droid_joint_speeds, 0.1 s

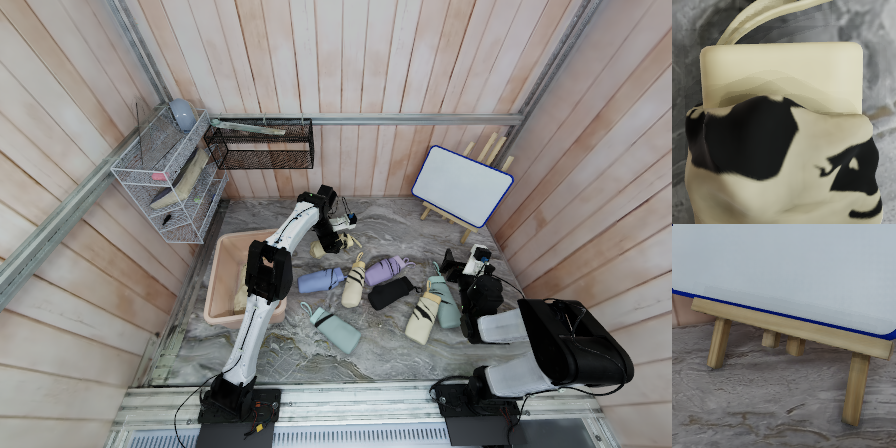R joints -3 90 11 74 10 2, 364 -351 129, 97 -23 -9, -23 -97 -2, 85. L joints -22 146 138 -69 13 46, 482 64 46, 9 -27 -96, -94 -34 0, 78. Camera -49 62 800, 63 -1 -77, -2 -100 0

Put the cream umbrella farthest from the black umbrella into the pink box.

[0.00, 0.00, 0.00, 0.00, 0.00, 0.00, 0.00, 0.00, -0.03, -0.05, 0.03, 0.01, 0.00, 0.08]
